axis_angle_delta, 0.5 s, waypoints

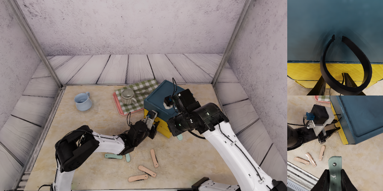R 229 -182 278, 40 22 -89, 46 -89 -1, 23. L 351 -119 118, 75 -60 -29, -62 -78 0, 29. Camera -133 -57 890, 66 0 -75, -1 -100 -1

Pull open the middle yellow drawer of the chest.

right gripper: 1.8
left position: -1.3 1.2 0.2; rotation: -0.58 -0.57 0.58 0.9; gripper: 2.3
